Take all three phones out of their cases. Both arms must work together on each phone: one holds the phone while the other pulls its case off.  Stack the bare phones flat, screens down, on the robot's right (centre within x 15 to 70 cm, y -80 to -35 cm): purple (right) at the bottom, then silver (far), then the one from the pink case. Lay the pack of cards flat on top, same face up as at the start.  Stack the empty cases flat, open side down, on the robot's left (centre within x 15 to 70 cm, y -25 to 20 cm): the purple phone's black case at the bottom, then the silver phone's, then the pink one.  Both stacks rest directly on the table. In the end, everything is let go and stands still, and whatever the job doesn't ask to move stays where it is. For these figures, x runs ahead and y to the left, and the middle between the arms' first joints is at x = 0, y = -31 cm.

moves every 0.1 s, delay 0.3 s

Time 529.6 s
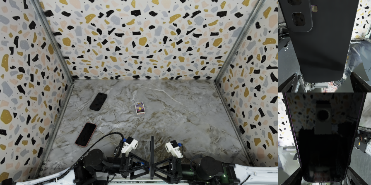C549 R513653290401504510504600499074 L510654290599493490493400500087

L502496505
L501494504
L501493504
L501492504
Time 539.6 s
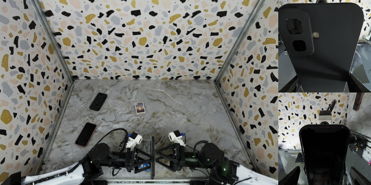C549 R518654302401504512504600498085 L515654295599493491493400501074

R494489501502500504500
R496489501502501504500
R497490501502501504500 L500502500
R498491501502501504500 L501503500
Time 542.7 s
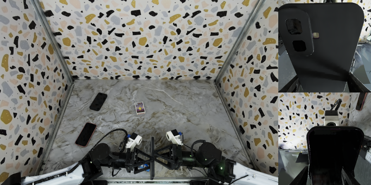C549 R515652302401502511502600499056 L514655295599495491495400501074

L500496500
L500496500
L500497500
L500497500
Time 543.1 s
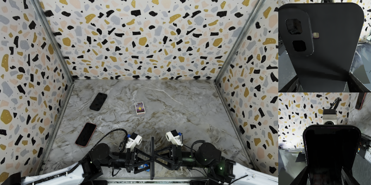C549 R515652302401502510502600499056 L514655295599495490495400501074

L500497500
L500497500
L500497500
R500502501 L500497500
R500502501 L500497500
L500497500
L500497500
L500498500
L500498500
R500502500
hold
R500502500
R500502500499501499527
R500502500499500499527
R499501499499500499515
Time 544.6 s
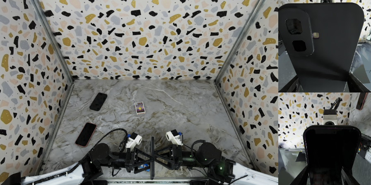C549 R515652302401501510501600500056 L514655295599494490494400501074

hold
L500505500
R500497501 L500506500
R500497501 L500506500
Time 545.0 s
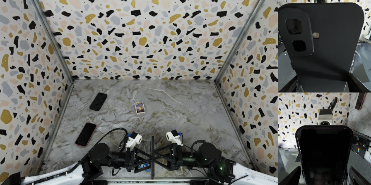C549 R515653302401502510502600499082 L515653295599492490492400499074

R500497501 L500506500
R500497500 L500506500
R500497500 L500505500
R500497501 L500505500
R500497500 L500505500
R500497500 L500505500
R500497500 L500505500
R500497499 L500505500
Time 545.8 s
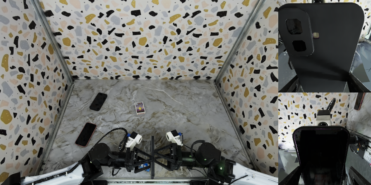C549 R515653302401503511503600499082 L514653295599492490492400499074

R500496499 L500504500
R500496499 L500504500
R500497499 L500503500
R500497499 L500503500
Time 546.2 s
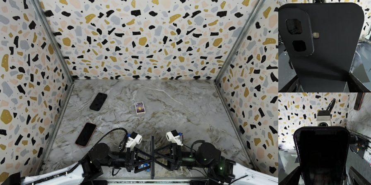C549 R515653302401503511503600498082 L515653295599493490493400500074

R499497499 L500503500
R499497500 L500502500
R500497500 L500502500
R500498499 L500502500
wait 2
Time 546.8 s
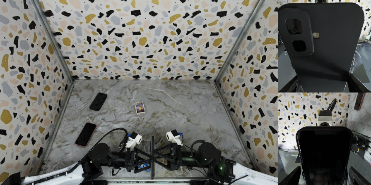C549 R515653302401503511503600498082 L515654295599493490493400500074

hold
hold
hold
R498500500
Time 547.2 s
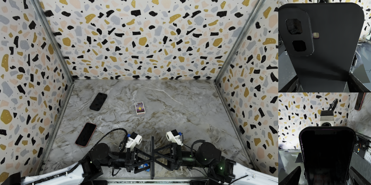C549 R515653302401503511503600498082 L515654295599494490494400500074

R496500500
R497500500
R498497500
R500494501
R500494501
R500494501
R500494501
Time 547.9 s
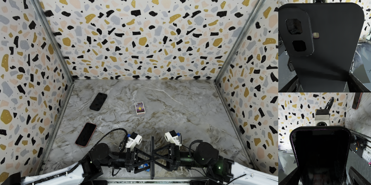C549 R514655302401505510505600497082 L515654295599494490494400500074

R500495501
R500495501
R500497501
R500498501
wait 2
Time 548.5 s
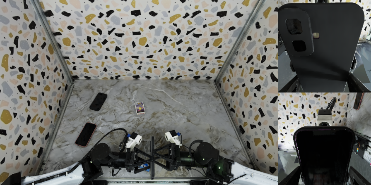C549 R514654302401504510504600498082 L515654295599494490494400500074

hold
hold
R500501500500500500473
R500501500500500500473
R500499500501500500482
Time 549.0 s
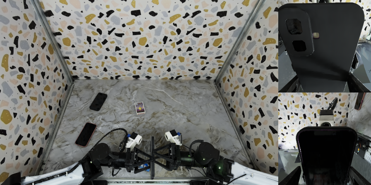C549 R514653302401503511503600498082 L515654295599494490494400500074

R500499500501500500482
R500499500501500500482
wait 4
R500499500500500500514
R500499500500500500510
R500499500500500500508
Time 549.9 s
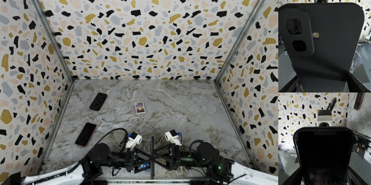C549 R514654302401504511504600498074 L515654295599493490493400500074

hold
R500503500
R500502500
R500502500
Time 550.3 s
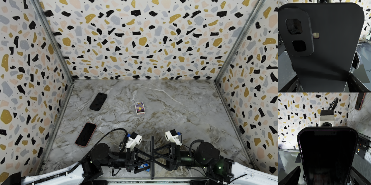C549 R514653302401503511503600498083 L515654295599494490494400500074

R500502500
R500502500
R500503500
R501502500
R500502500
R500502500
R500502500
R500502500
R500502500
R500502500
R500502500
R500502500
R500502500
R499502500
R499502500
R499502500
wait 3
R500501500500500500472
R500501500500500500472
R500498500501500502482
R500498500501500501482
R500498500501500501482
hold
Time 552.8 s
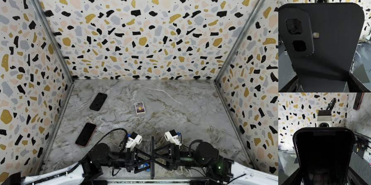C549 R514654303401505511504600498074 L515654295599494490494400500074

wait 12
R500498500500500501514
R500498500500500501510
R500498500500500501508
R500503500
R500502500
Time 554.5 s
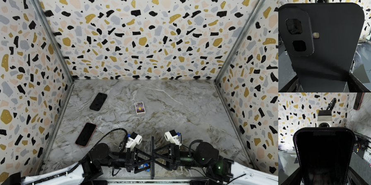C549 R514653303401503511503600498079 L515654295599494490494400500074

R500502500
R500502500
R500502500
R500502500
R500502500
R500502500
R500502500
R500502500
R500502500
R500502500
R500502500
R500502500
R500502500
hold
R499502500
R499502500
R499502500
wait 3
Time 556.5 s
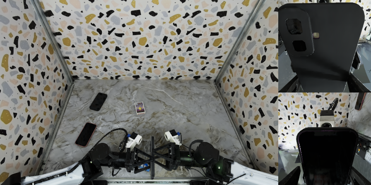C549 R514653303401503511503600498084 L515654295599494490494400500074

R499501500501500500471
R499500500501500500471
R500498500501500501482
R500498500501500501482
R500498500501500501482
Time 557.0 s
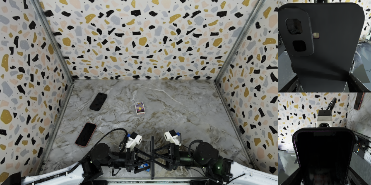C549 R514654303401504511504600498074 L515654295599493490493400500074

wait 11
R500498500
hold
R500498500501500500514
R500498500501500500510
R500498500500500500507
hold
R500502500
